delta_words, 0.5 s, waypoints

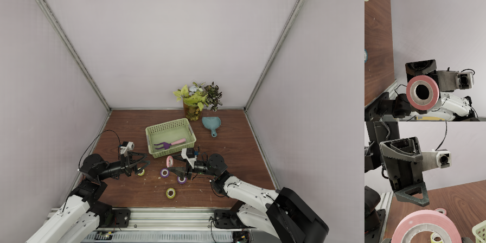R -54 563 239, -99 -4 15, 14 12 98, 53. L -172 548 247, 94 5 34, 6 -100 -2, 70. Camera 794, -1 76 65, 100 2 0

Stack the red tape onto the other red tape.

R left 13 up 30 away 6 tipaway 3 ccw 1 tipleft 10 close 15 L right 25 up 12 near 18 tipnear 7 cw 6 tipright 10 close 1
